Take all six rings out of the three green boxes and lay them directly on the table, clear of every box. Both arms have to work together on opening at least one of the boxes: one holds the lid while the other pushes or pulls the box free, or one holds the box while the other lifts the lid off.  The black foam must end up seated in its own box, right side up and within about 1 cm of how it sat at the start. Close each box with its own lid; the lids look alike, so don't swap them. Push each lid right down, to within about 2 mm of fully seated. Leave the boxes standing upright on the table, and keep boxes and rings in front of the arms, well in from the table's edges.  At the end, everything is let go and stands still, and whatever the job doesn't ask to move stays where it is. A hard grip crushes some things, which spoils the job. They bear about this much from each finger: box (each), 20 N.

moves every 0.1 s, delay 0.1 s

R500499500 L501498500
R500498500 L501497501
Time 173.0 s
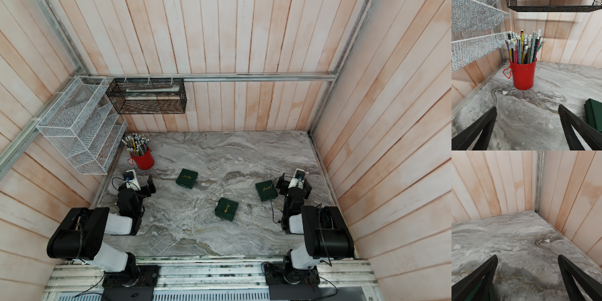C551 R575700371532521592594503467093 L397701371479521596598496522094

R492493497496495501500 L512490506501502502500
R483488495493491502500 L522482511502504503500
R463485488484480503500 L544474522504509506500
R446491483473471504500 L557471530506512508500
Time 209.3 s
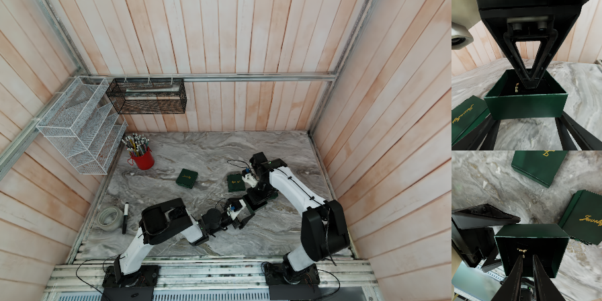C551 R528703341485599498584514552017 L523711342585509552551509414079

R496505498498501500495
R496505497497501500495
R497504497497500500493
R497503497498500500494
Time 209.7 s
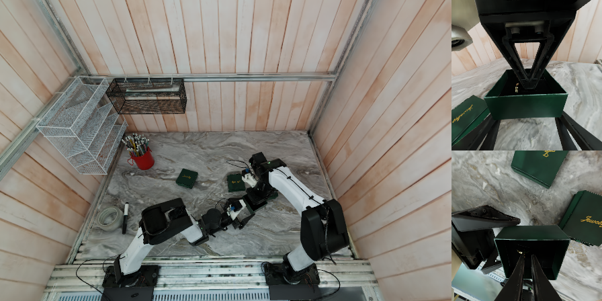C551 R527704341485599497585514551011 L523711342585510552551509414079

R499502499499500500495 L500498501
R501501500500500500495 L500497501
R502501500 L501497500
R502501500 L501497500
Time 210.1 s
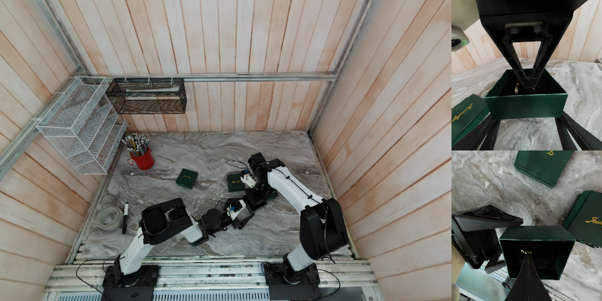C551 R526704341484599496584516551000 L523712342585510552551509414079

L501497500
L501497501
R501500500 L501497501
R501499500 L501497500
R502495500 L501497500
R502492500 L501497500
R503486500 L501497501
R504481500 L501497500
R504481500 L501497501
R503484500
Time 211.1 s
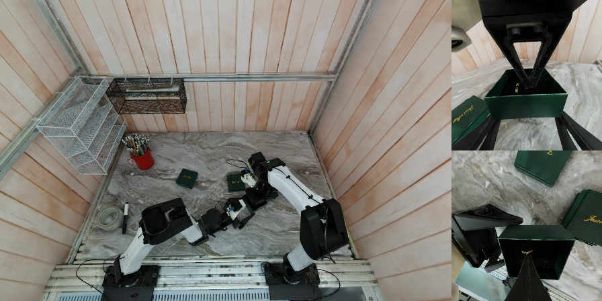C551 R527703341485599496585515551000 L523710342585508552551508415079

R502487501 L500504500
R501488501 L500505500
R500488503 L500505500
R500489504 L500505500
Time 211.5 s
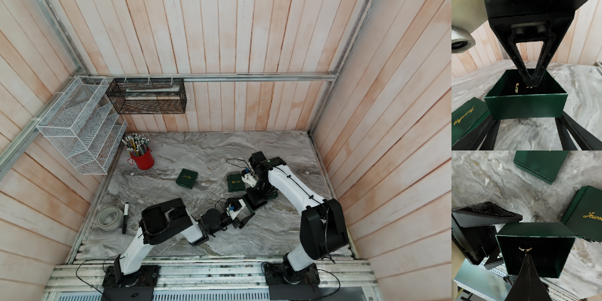C551 R528702340486599494585515551000 L523710342585507552551508415079

R500489504 L500505500
R500490503 L500505500
R500493501 L499505500
R499495500 L499504500
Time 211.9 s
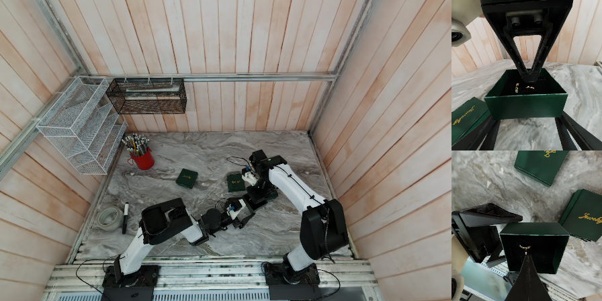C551 R528700341485599495585515551000 L523710342585508552551508415079

R499497500 L500503499
hold
hold
hold
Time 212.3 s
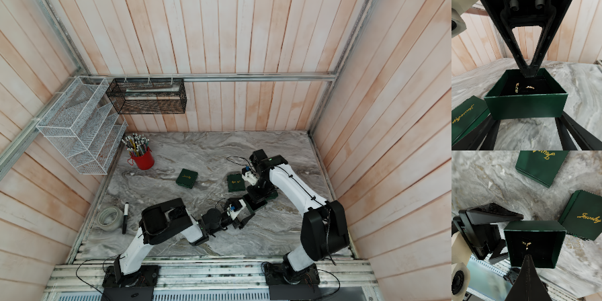C551 R528699341485599496584515552000 L523711342585509552551509415079

hold
R499496501
R498491502
R499482502
R499477500
R501484496
R502492493497500499500
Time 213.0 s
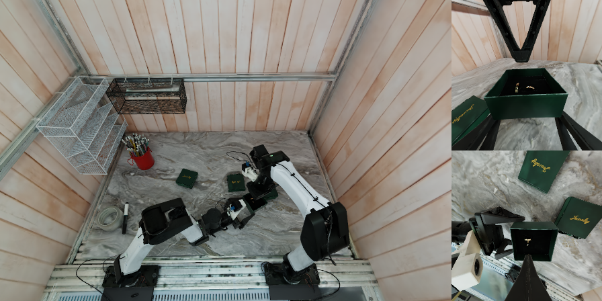C551 R527693343484599499584514552000 L523711342585509552551509415079

R502500492496500499500
R501501495
R500501498
hold
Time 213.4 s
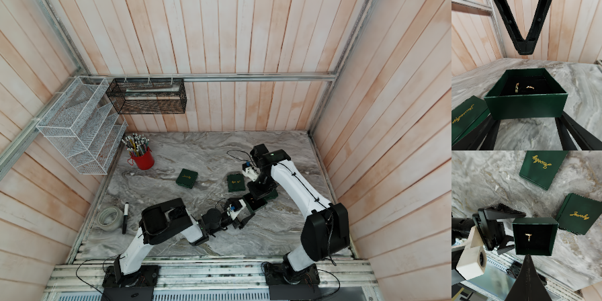C551 R528692341485599497584515552000 L523711342585509552551509415079

hold
hold
R499502500499500500506
R499503501500500500506
R499508501500500500511
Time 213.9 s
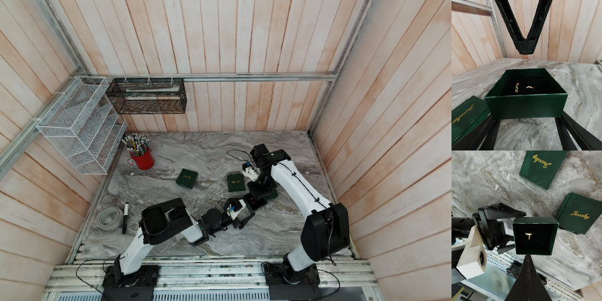C551 R528692341485599496584515552001 L523711342585509552551509415079

R500512501500500500510
R501515501499500500512
R501517499499500500507
R501514499
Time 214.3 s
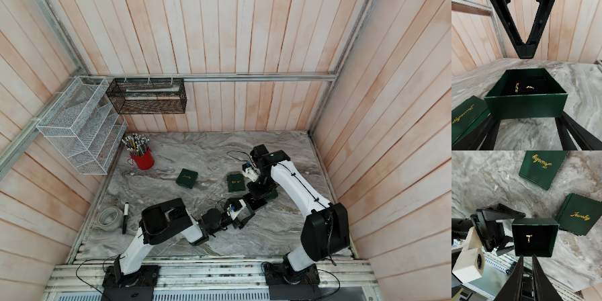C551 R528693341485599497584515552015 L523711342585509552551509415079

R501511499
R501508500
R501507500
R500507499
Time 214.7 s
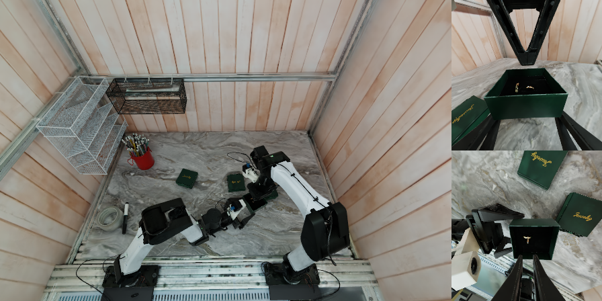C551 R528695341485599497584515552017 L523711342585509552551509415079

R500507498
R500505498
R500503499
hold
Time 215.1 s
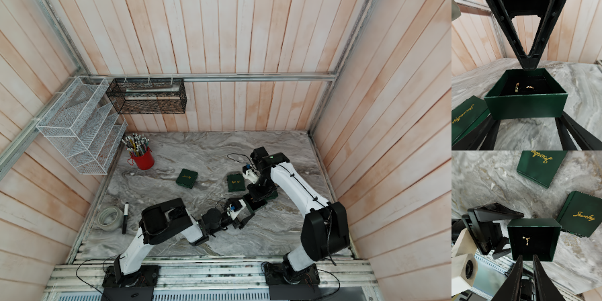C551 R528696341485599496584515551017 L523711342585509552551509415079

hold
hold
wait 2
R500501500500498500500
R499505500501496500500
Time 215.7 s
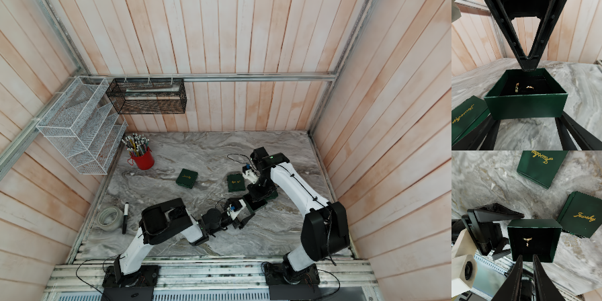C551 R528696341485599496584515552017 L523711342585509552551509415079

R498509500501494500500
R496515500501496500500
R495517501501497500500
R495517502
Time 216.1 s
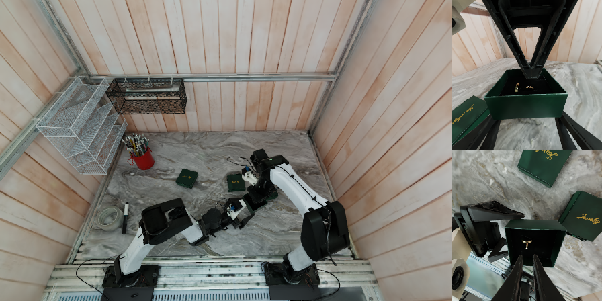C551 R528700340485599496582515554017 L523711342585509552551509415079

R495515503
R494511503
R495508502
R495505501
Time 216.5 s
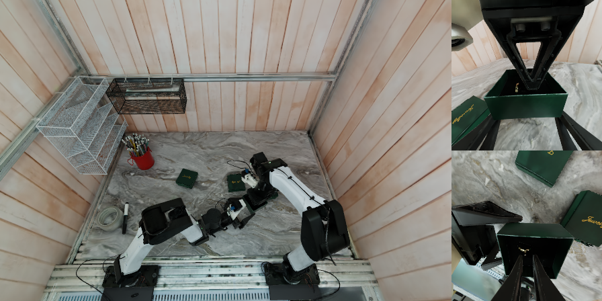C551 R528703341484599497582515555017 L523711342585509552551509415079

R496504500
R497503500499499499495
R497503499499499499495
R497503499499499499493
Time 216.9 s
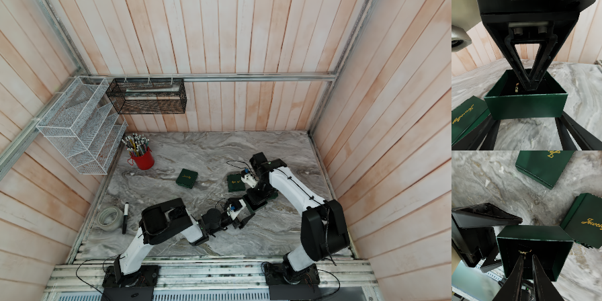C551 R527704341484599497582515555014 L523711342585509552551509415079

R497503499499499499495
R499502500500500500495
R500500501500501500495
hold
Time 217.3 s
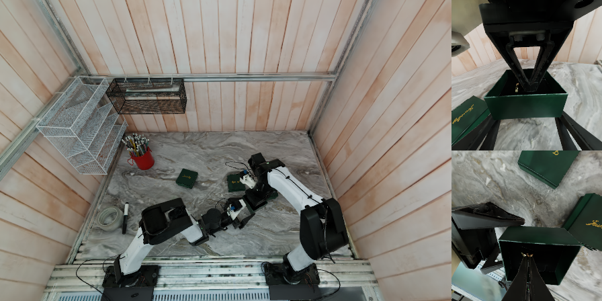C551 R527705341484599496581515556002 L523711342585509552551509415079

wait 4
R501499501
R502495501
R502491502
R503486501
R503481501
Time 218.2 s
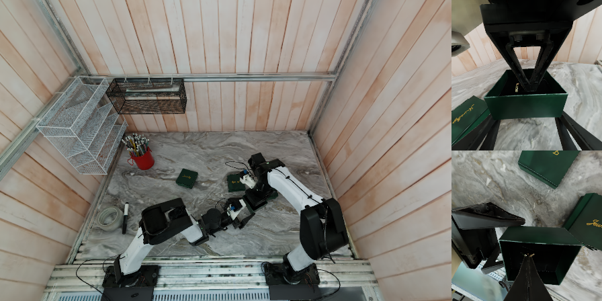C551 R526704341484599496582515556001 L523710342585509552551509415079

R503483501
R503486500
R504490499 L500502500
R504492499
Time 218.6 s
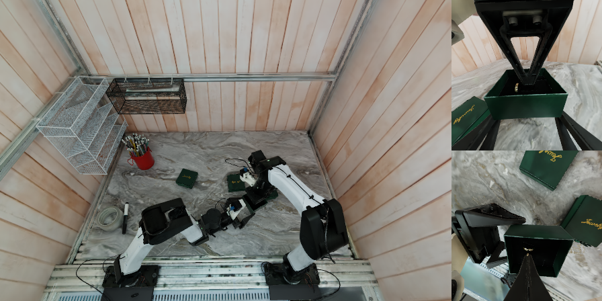C551 R527701341484599496582515555001 L523710342585508552551509415079

R503492500
R502492500
R502492501
R502492501
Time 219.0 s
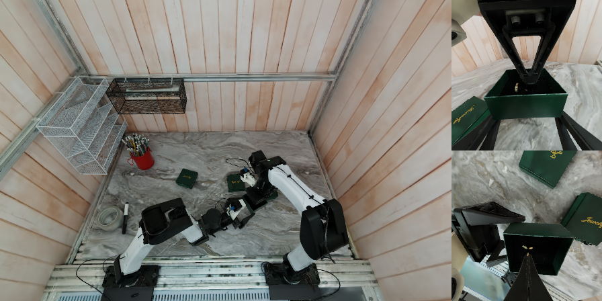C551 R527701341485599495582516555001 L523710342585508552551509415079

R502493501
R501495500
R501497499
R500498500
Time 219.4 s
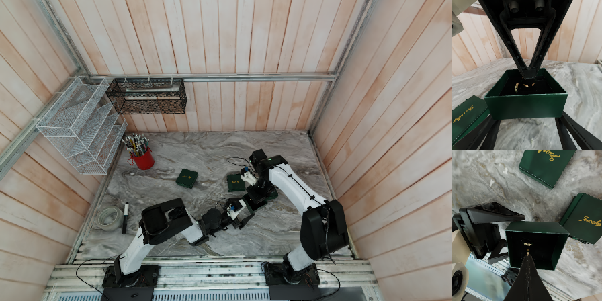C551 R527700341485599496582515555001 L523711342585509552551509415079

hold
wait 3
R499498501
R499496502
R499488501
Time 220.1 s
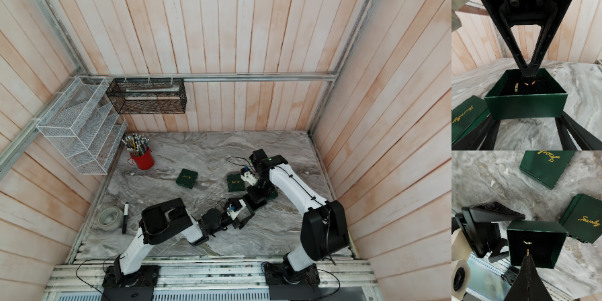C551 R527699341484599496582515556001 L523711342585509552551509415079

R499482500
R500479498
R501480496
R505488493497502499500
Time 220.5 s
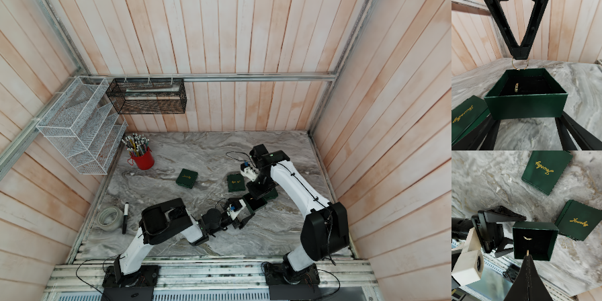C551 R527692343483599499582514556001 L523711342585509552551509415079

R508495491497505499500
R523500490496518499500
R536501489497531500500
R552509487494546504500
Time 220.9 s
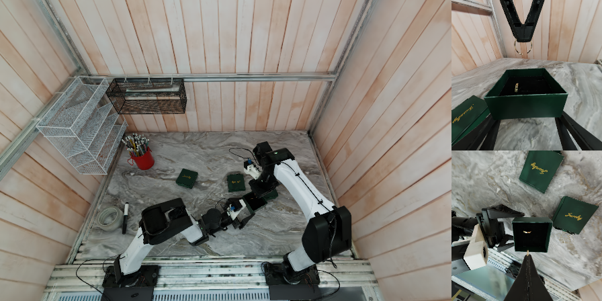C551 R531689342483599500586515549001 L523711342585509552551509415079

R559516486492555508500
R550534490492551514500
R536549493494542519500
R514560498496525523500
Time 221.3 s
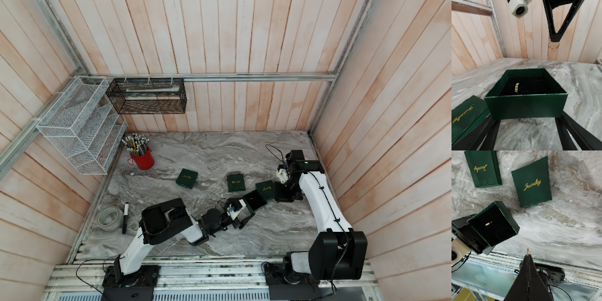C551 R551694337479598504598521497001 L523711342585509552551509415079

R500563505500512524500
R491557511503503522500
R489553512505498519500
R490541512506497514500
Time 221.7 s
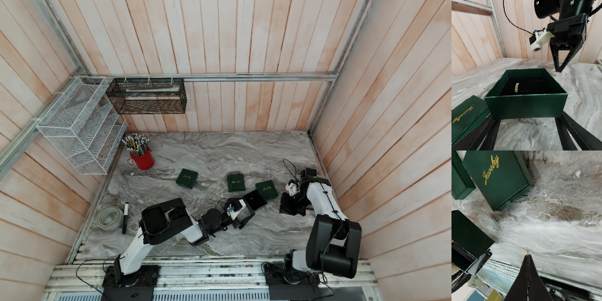C551 R555713334461592503589538477001 L523711342585509552551509415079

R492532510506498509500
R493521507505498506500
R494515503504499505500
R494510499502499504500
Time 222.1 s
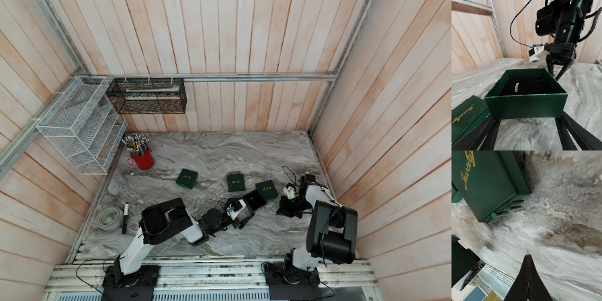C551 R554722337456589507587545480001 L523711342585509552551509415079

R493508497500499504500
R493507495499499504500
R493507495498500505500
R493507494498500505509
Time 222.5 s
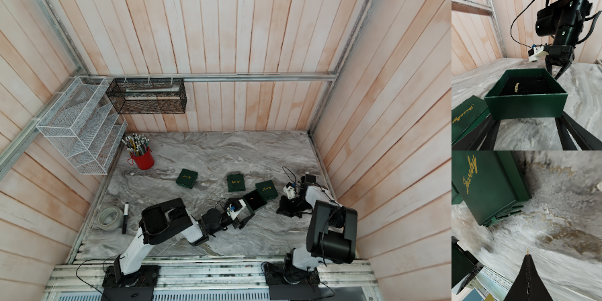C551 R555722338455589509587546482001 L523711342585509552551509415079

R494506495498500504509
R496503497498500502522
R498500499499500501516
R499500500500500501515
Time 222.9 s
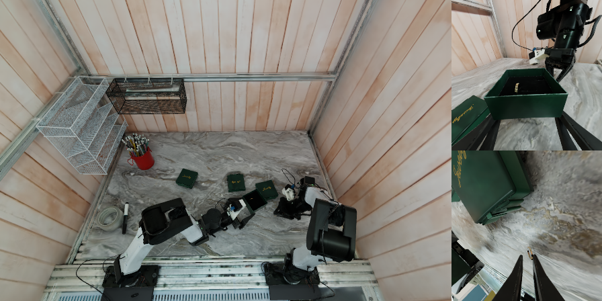C551 R553724337452588507586548481020 L523711342585509552551509415079

R499499500500500500507
hold
hold
hold
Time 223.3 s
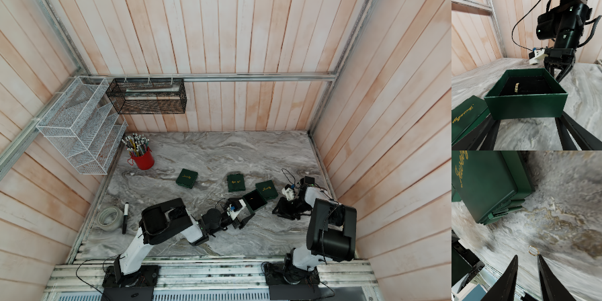C551 R553724337452587507585549481030 L523711342585509552551509415079

hold
R502498500
R503497500
R506487500
R509478499
R510460501
R508445501
R497433500499504496500
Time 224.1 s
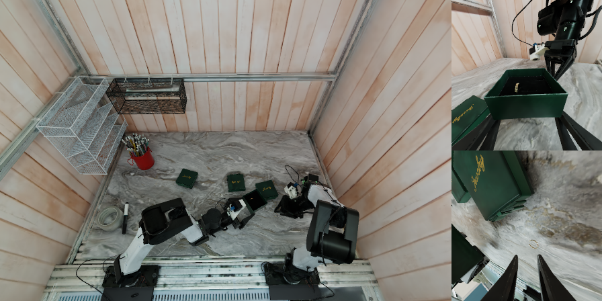C551 R555718338452587508585549480030 L523711342585509552551509415079

R487428497496509495500
R473439497491518491500
R465451497486526488500
R463474499483534486495
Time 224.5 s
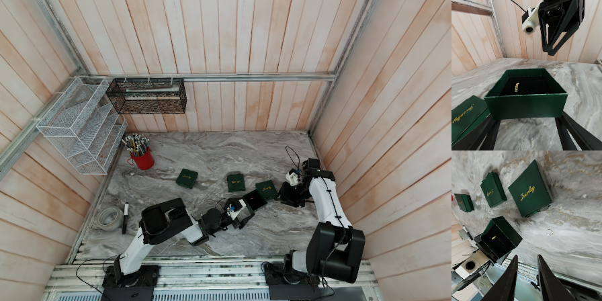C551 R549696341457590512586545476030 L523711342585509552551509415079

R468488504482540485495
R471497509483544484494
R472499515484545483495
R474499517485543484494
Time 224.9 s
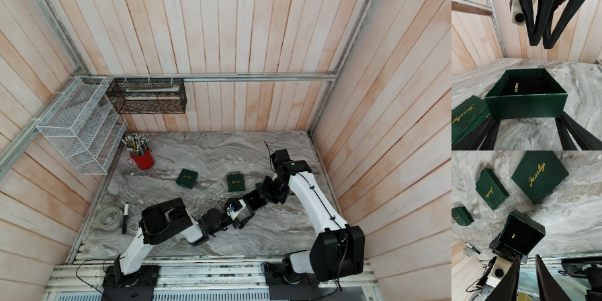C551 R534692340472596504581526447023 L523711342585509552551509415079

R477498516487541486500
R487500511491533489500
R495502507494524491500
R503506504497516493500
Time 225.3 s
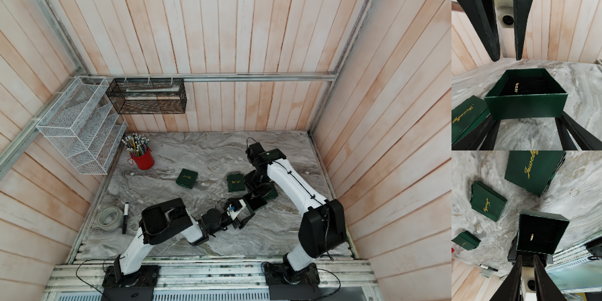C551 R523693345482598497562509422019 L523711342585509552551509415079

R505509503500510494500
R505508503502505495500
R505508502502503495500
R505504503502502496500
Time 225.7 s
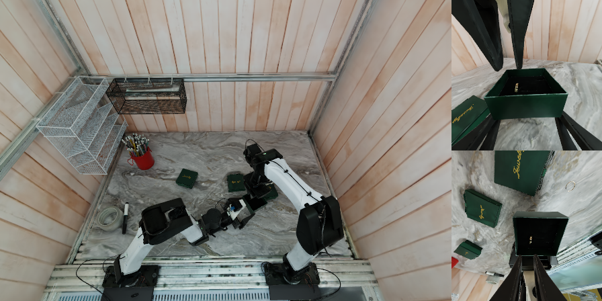C551 R523695344484599495554505416019 L523711342585509552551509415079

R504501503503501496500
R504501503503501496500
R505501502502501496500
R505501502502501496500
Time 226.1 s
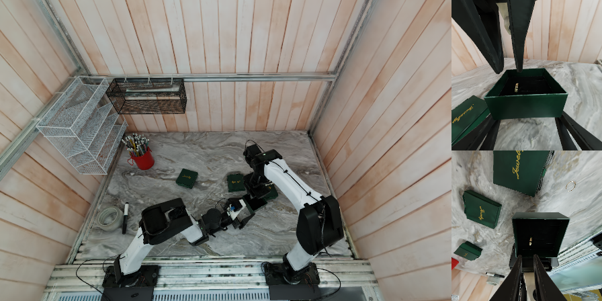C551 R524696345484599496553505416019 L523711342585509552551509415079

R504500502502500497500
R503500501502500497500
hold
hold
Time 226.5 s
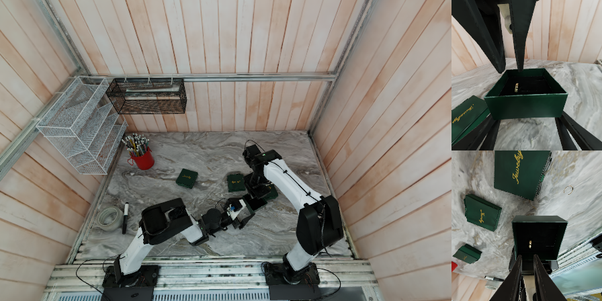C551 R524696345488599497553504415019 L523711342585509552551509415079

hold
hold
hold
hold
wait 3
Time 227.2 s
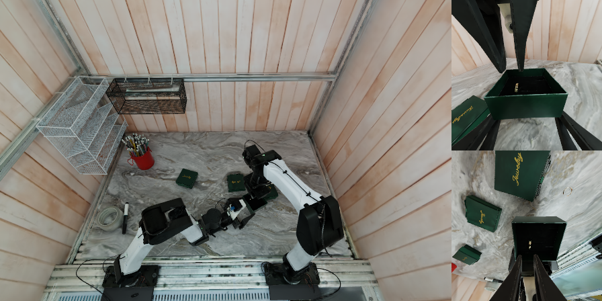C551 R525696345489599498553505415019 L523711342585509552551509415079

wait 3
R500501499499501501500
R500501499499502501500
R500505498498504502500
R500508498498506503500
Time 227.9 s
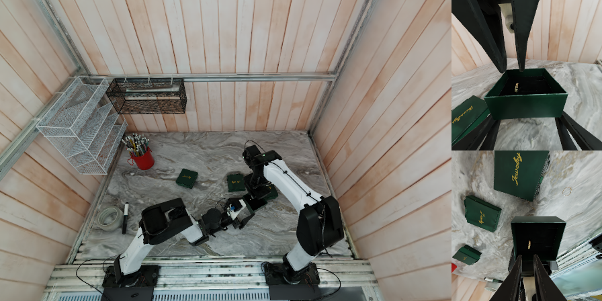C551 R525697345489599498553504415019 L523711342585509552551509415079

R498514498498505503500
R496517500499503503500
R496516502500502502500
R496515504
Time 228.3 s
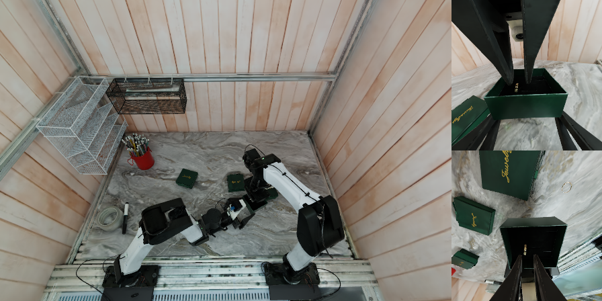C551 R525701343488599496550503413019 L523711342585509552551509415079

R496510504
R497508503
R498505503
R498504502
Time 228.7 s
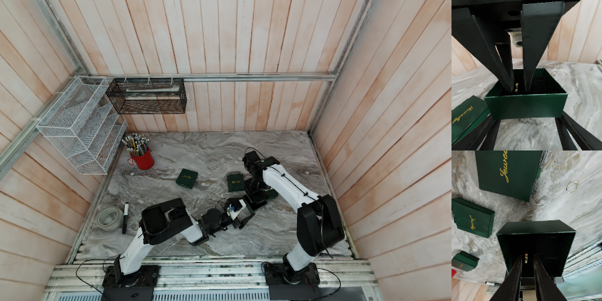C551 R524704344487599497549504413019 L523711342585509552551509415079

R499503501499501501495
R499503500499501501495
R499503500499500501493
R499503500499500501494
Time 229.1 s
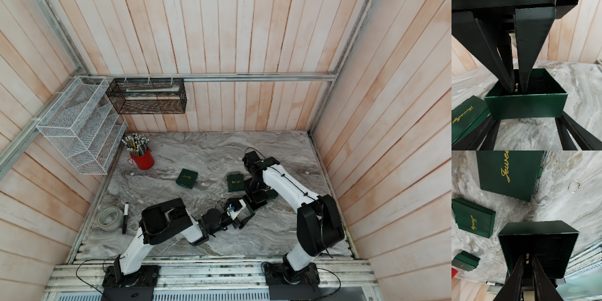C551 R524704344486599498549505413013 L523711342585509552551509415079

R499502500499500500495
R499502500499500500495
R500502500499500500495
hold
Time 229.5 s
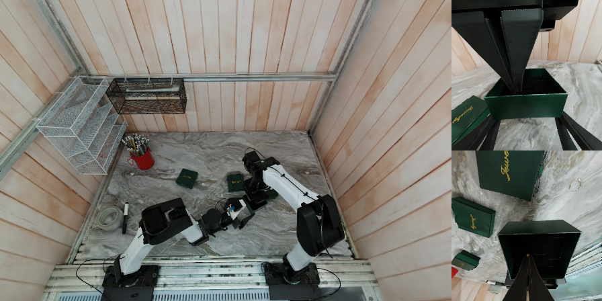C551 R524704344486599498549505413002 L523711342585509552551509415079

hold
hold
hold
R500500500500500500506
R500499500
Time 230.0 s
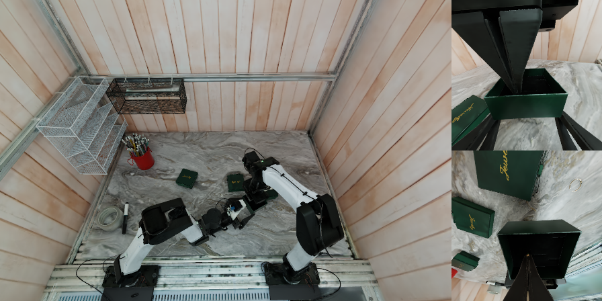C551 R524704344486599497549504413002 L523711342585510552551509414079

R501495500
R501491500
R502486500
R503481500
R503482500
R503485499 L499503500
R502489499 L499505500
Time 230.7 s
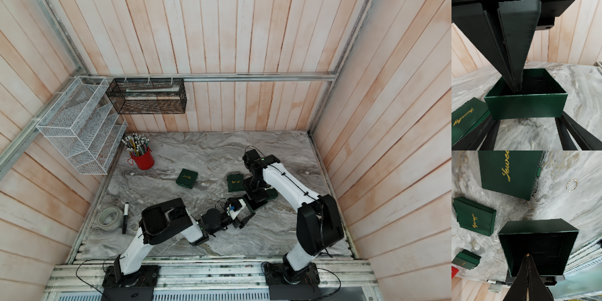C551 R524702344486599496548504413002 L524710342585507552551508415079

R502490500 L499505500
R502490500 L499505499
R501491500 L499504499
R501491500 L499504500
